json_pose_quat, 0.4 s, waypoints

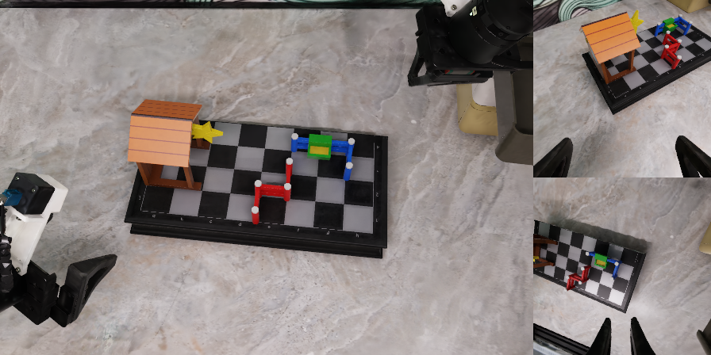R 388 -177 243, 23 29 -93, 20 -95 -25, 17. L 227 213 147, 68 -47 -56, -57 -82 -1, 92. Camera -24 -11 731, 50 1 -87, 1 -100 -1
{"right": {"position": [0.388, -0.177, 0.243], "rotation": [0.138, -0.979, -0.084, -0.127], "gripper": 0.017}, "left": {"position": [0.227, 0.213, 0.147], "rotation": [0.137, 0.843, -0.264, 0.448], "gripper": 0.092}}

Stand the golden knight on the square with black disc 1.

{"right": {"position": [0.398, -0.297, 0.271], "rotation": [0.150, -0.916, -0.262, -0.264], "gripper": 0.027}, "left": {"rotation": [0.137, 0.842, -0.266, 0.449]}}
